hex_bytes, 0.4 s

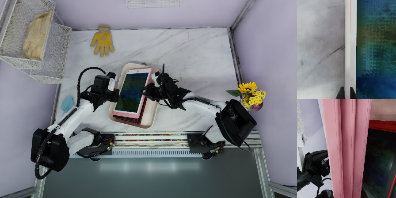R -44 792 288, -82 53 22, 51 85 -14, 16. L -195 843 301, 25 88 41, 96 -16 -25, 4. Camera 911, -1 95 30, 100 1 0

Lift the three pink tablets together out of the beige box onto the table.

80370C6A87BC8007F3FFF7FA8027FB800800800FFF
